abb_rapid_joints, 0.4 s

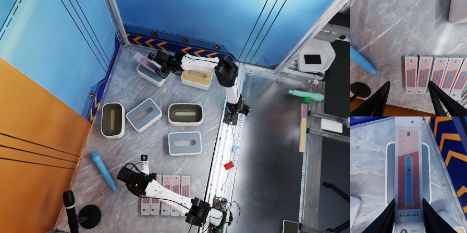R joints -10 111 88 -40 8 8, 461 -416 111, 43 -23 -87, -37 -93 6, 48. L joints -14 119 113 -78 5 67, 406 195 138, 8 -9 -99, -98 -17 -6, 76. Camera 250 190 1299, 6 -28 -96, -98 -20 0
T_ROB_R: MoveAbsJ [-9.9,111.1,88.0,-39.7,8.2,8.3], vmax, fine, tool0;
T_ROB_R: g_MoveTo 47.9;
T_ROB_L: MoveAbsJ [-13.6,119.3,113.0,-78.1,4.7,66.6], vmax, fine, tool0;
T_ROB_L: g_MoveTo 75.8;

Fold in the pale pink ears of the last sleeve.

T_ROB_R: MoveAbsJ [-7.4,96.2,76.2,-36.5,-5.9,-2.7], vmax, fine, tool0;
T_ROB_R: g_MoveTo 36.8;
